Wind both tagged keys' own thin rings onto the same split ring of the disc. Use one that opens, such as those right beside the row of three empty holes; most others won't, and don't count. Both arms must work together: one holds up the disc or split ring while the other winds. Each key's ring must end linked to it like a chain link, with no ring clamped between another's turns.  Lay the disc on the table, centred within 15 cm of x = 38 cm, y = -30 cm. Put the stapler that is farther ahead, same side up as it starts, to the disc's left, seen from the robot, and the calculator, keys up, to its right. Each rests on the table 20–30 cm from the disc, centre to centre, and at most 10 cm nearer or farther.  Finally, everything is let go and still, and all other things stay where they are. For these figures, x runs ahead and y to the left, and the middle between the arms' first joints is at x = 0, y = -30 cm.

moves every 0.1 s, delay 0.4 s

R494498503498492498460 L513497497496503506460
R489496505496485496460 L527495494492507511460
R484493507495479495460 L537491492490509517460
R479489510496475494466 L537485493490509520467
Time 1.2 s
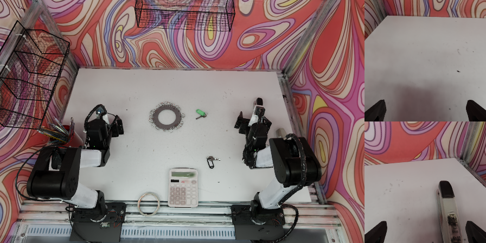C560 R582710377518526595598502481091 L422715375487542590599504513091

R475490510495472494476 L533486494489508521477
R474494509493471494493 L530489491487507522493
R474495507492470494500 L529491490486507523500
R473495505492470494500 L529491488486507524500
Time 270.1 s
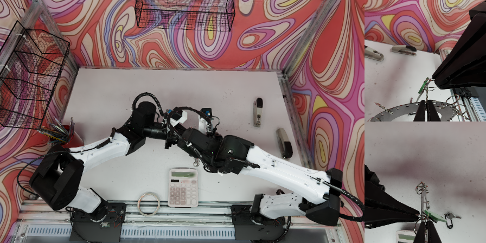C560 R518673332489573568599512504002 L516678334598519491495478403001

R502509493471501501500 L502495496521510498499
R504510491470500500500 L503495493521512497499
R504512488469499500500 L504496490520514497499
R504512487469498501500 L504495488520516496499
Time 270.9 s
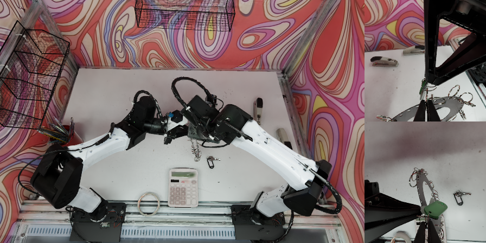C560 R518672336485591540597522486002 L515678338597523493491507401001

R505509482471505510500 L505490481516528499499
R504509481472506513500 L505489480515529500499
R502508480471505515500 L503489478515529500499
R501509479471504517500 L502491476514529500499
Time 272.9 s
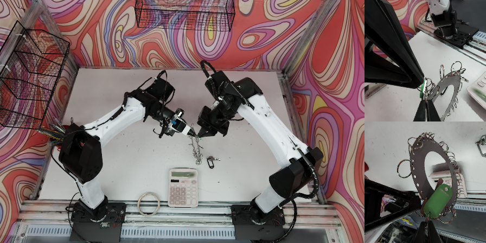C560 R518674332453587487583538459002 L516679335582542461445541428001

R502503501 L503490500501501496499
R501503501 L502490500501501496499
R501503501 L502490500501501496499
R501503501 L502490500501501496499
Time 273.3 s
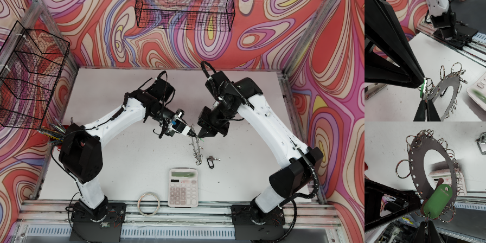C560 R518674332453587486583538459002 L516679335582541460444541428001

R501503501 L502491500501501496499
R501503501 L502491500501501496499
R501503501 L502491500501501497499
R501503501 L502491500500501497499
R501503501 L502491500500501497499
R501503501 L502492500500501497499
R500500503 L500497499
R499500503
R499500503
R499500503
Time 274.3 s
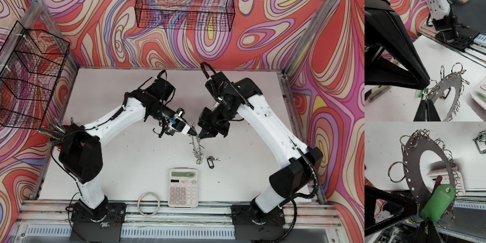C560 R519675331454588485583537458002 L517676335583538460445544429001

R499500503
R499500502
R499500502
R499500502
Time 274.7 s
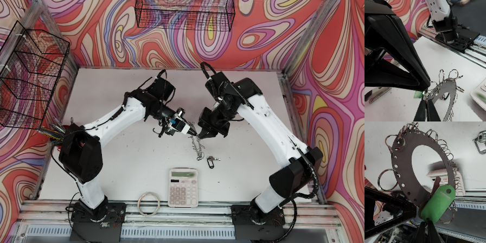C560 R519675331454588485583537458002 L517676335583538460445544429001

R499500502
R499500502
R500500503
R500500503
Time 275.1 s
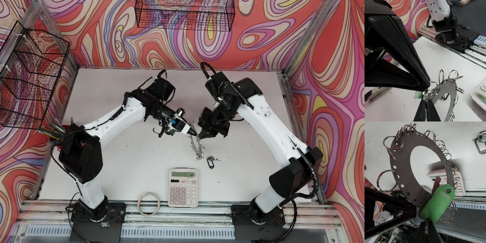C560 R519675331454588485583537458002 L517676335583538460445543428001

R500500503
R500500503
R500500503
R500500503
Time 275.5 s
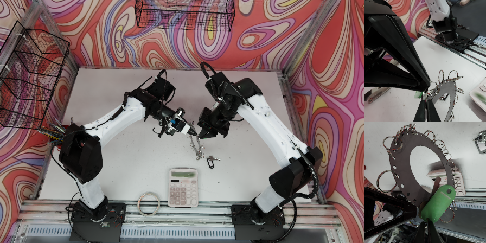C560 R519675331454588485583537458002 L517676335583538459445543428001

R500500503
R500500503
R500500503
R500500502
R500500502
R500500502
R500500502 L499502500496498502499
R500500502 L498503499491496504499
R500500502 L498503499487494506499
R499500502 L497504498485493507499
L497504498488494505499
L497504498492496503499
R499501500500500500512 L498503497496498502499
R499500500500500500512 L497503498
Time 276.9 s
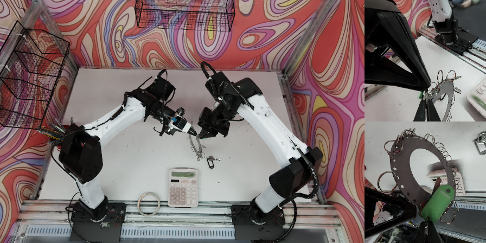C560 R519675332454588486583537459002 L517676335583538460446536424001

R498500500500500501508 L497503497
R496499500 L498503496
R496499500 L498503496
R496499500 L498503496
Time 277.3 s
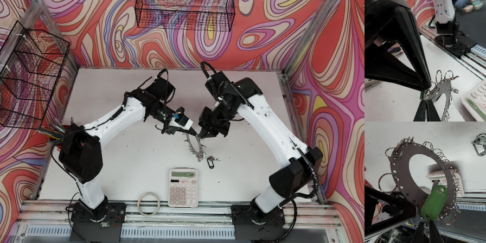C560 R519675332456589487584536459009 L517676335583538460448528419001

R496499500 L498503497
R496499500 L499503497
R499495501504498497500 L499503497498496498499
R501490501508497492500 L499504497497493496499
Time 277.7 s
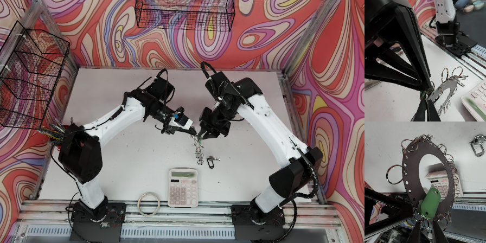C560 R520675332456589487584535459013 L516676335583538460449528419001

R502488500512495487500 L499503498493489494499
R510487497515496482500 L500504504491485494499
R514489496517495481500 L501506508489481493499
R519491495517495479500 L501509511488478495499
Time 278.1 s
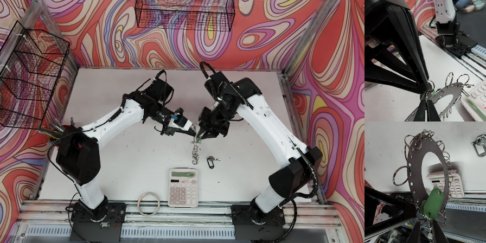C560 R518675332456589487585536461013 L516677333585537461450528418001

R523492495519497481500 L502508517489478497499
R525491495521499482500 L503505522490477499499
R527491494522502486500 L504506526488478503499
R529489493522504488500 L503509526484478506499
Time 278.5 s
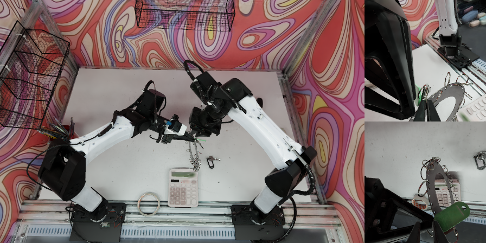C560 R512672332467594500592532477013 L514676327592524467462523410001

R527492492519504490500 L503508528481477507499
R525495495517505491500 L501511527478477508499
R525496498516506492500 L501513524476478509499
R524495498516506493500 L501513525476478509499
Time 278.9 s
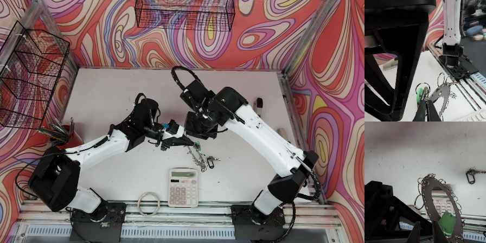C560 R512671332475595517595527487013 L514675325594518472469514406001

R523493497516506494500 L501512524476478508499
R523493497516505495500 L500512524476478508499
R522493497516505495500 L500512525476478508499
R523493498516506495500 L500512525476477507499
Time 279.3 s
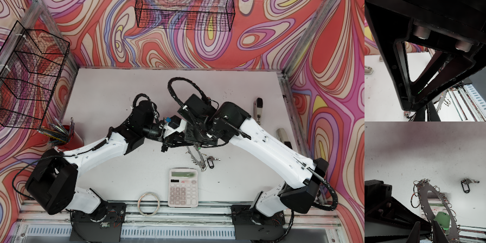C560 R513671330479592532597524492013 L514674325596517476477491403001

R523493498516506495500 L501511525476477507499
R523494499517506496500 L500511525476477507499
R523493499517506496500 L501510527476477506499
R523493499517505496500 L500509528477476506499
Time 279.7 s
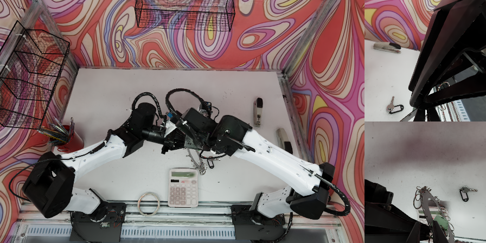C560 R513671328481587546597524495013 L514674324596517479486465407001

R522495500518505496500 L500509529478476505499
R522497501520505497500 L500508530480475505499
R521499503521505497500 L500507531484476504499
R520500505522505498500 L501505531487476503499
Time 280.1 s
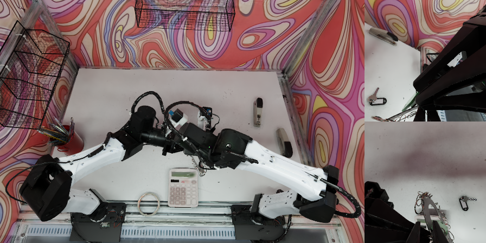C560 R513672327482578560597523499013 L515675322597518481496438421001

R518499506519505498500 L500503531492478502499
R518497506513505497500 L500502531498480502499
R517494505508504496500 L500499531502483501499
R517494504505503495500 L501499530505485500499
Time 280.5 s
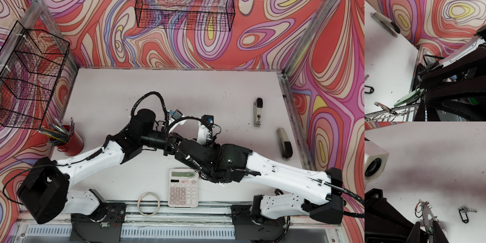C560 R514673326483565574597523502013 L515677322597520486507422438001

R518496502503503494500 L501500528505486500499
R518497501503503494500 L501501528506487501499
R517498500502502494500 L500502526505488501499
R516500499501501494500 L500504523504489501499
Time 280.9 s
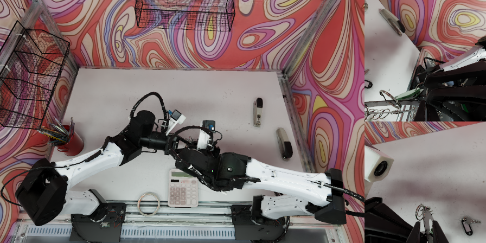C560 R514673327483557580597525503013 L515677323597521490512418443001

R514501499500501495500 L500505518503491502499
R511503499500501495500 L500507514501493503499
R508502500500501496500 L499508510499495503499
R505500501 L499508506499497503499
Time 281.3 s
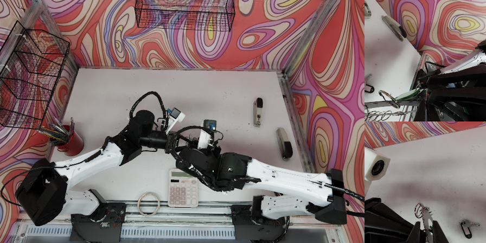C560 R515672328484555582597524502013 L515675325598520494513420442001

R502498502 L499505503
R501497502 L499503500
R500496502 L499502499
R500496502 L499502498
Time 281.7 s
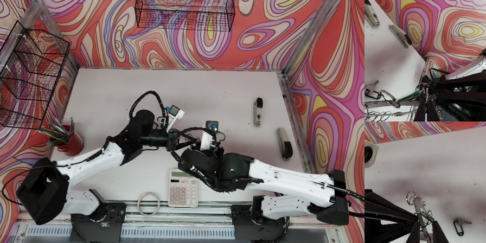C560 R518673327487557581598519502013 L516676329598520502517422440001

R500497502 L499501498
R500497502
R499497501
R499498500 L500498499
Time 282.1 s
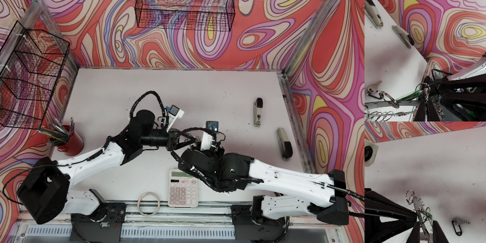C560 R519673327488557581598519502013 L515677329598521503518422440001

R498498500 L500498499
R499498501 L500498499
R499498501
R498498500
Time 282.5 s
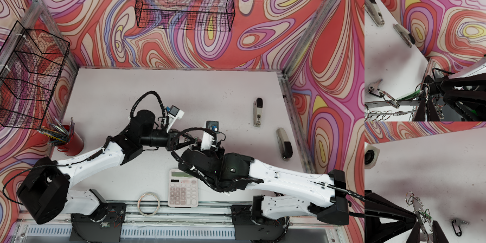C560 R519673327488557582598519502013 L515677329597522503519422441001

R498498500
R499498500
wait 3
R500500500494500506500
R500502500488500512500
R500504499483499516500
R498505497480498519500
R495508495478497520500
R493509493477496520500
R491510492477495520500
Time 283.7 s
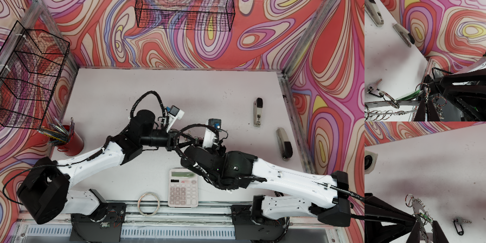C560 R520672329485560579596527499013 L515677329598522502519421441001

R490509492477494520500
R488510493482494516500
R486511493486494512500
R485513494491495507500
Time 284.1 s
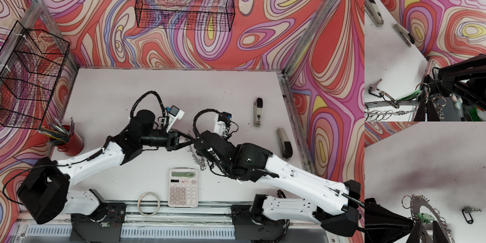C560 R522672330475568569591541492013 L515677329598522502519421441001

R486515496493496505500
R489516497495497502500
R492516498495498501500
R494514498495498500500
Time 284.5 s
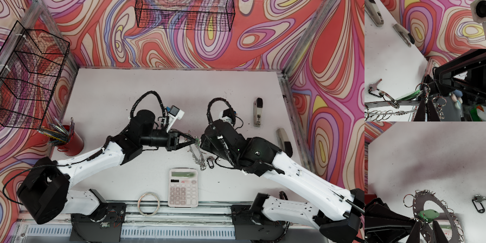C560 R521673330464572559584553487013 L515677329598522502519421441001

R495513497496498500500
R496513497496498500500
R496513497496498500500
R497511497496499500500
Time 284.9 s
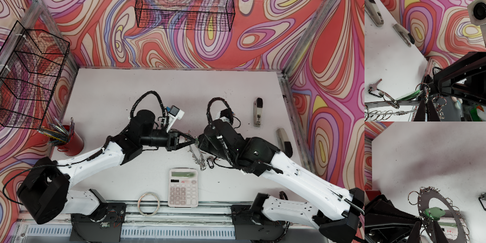C560 R519673330460572558582556488013 L515677329598522502519421441001

R497507498
R498503499
hold
hold
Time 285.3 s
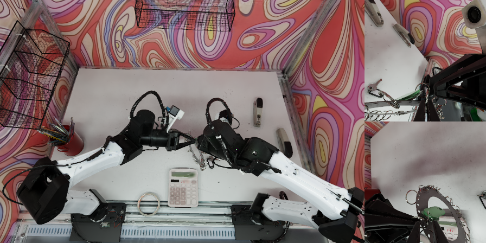C560 R519676329460573555582555487013 L515677329598522502519422441001

hold
hold
R500501501
hold
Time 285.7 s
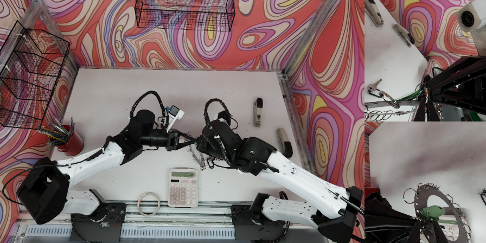C560 R518677329459573554582556486013 L515677329598522502519422441001

R500501501500500499495
R500501501500500499495
R501500501501500499495
R502501500500500499495
R502501500500500499495
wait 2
